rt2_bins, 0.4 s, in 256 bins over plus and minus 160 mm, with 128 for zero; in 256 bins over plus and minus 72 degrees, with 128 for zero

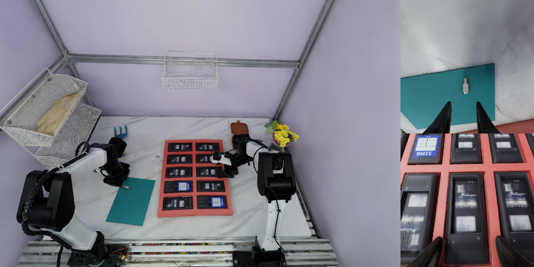R 377 -159 39, -5 67 -74, 100 7 0, 66. L 277 286 59, -1 0 -100, 97 -23 -1, 31. Camera -98 -54 862, 65 0 -76, 3 -100 3

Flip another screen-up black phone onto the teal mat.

0 126 128 144 128 128 128 74 128 128 128 128 128 128 169
